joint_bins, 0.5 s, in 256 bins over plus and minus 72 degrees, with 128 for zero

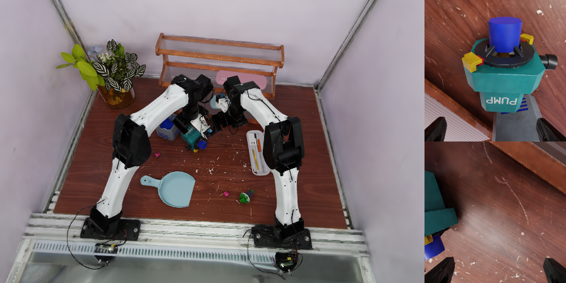R joints 25 126 109 -65 -13 -3, 408 -89 80, 3 26 -97, 45 -87 -22, 87. L joints -34 134 129 -81 -5 98, 395 49 106, 11 3 -99, -74 67 -6, 86. Camera -135 -40 883, 51 0 -86, 4 -100 2

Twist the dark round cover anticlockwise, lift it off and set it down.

128 128 128 128 128 128 235 128 127 127 129 128 128 227
